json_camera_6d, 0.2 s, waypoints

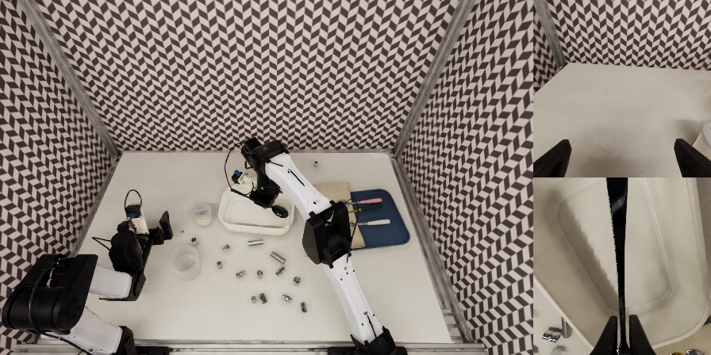R -3 83 934, -3 59 81, 47 -70 53, 9. L -358 120 909, -6 -62 78, 100 -8 1, 90. Camera 877, -1 -64 -77
{"right": {"position": [-0.003, 0.083, 0.934], "rotation": [-0.880, -0.400, 0.255, 0.473, -0.702, 0.532], "gripper": 0.009}, "left": {"position": [-0.358, 0.120, 0.909], "rotation": [-0.059, -0.778, -0.625, 0.996, -0.083, 0.010], "gripper": 0.090}}

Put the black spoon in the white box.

{"right": {"position": [-0.006, 0.117, 0.986], "rotation": [-0.893, -0.349, 0.284, 0.450, -0.704, 0.549], "gripper": 0.000}, "left": {"position": [-0.358, 0.120, 0.909], "rotation": [-0.059, -0.778, -0.625, 0.996, -0.083, 0.010], "gripper": 0.090}}
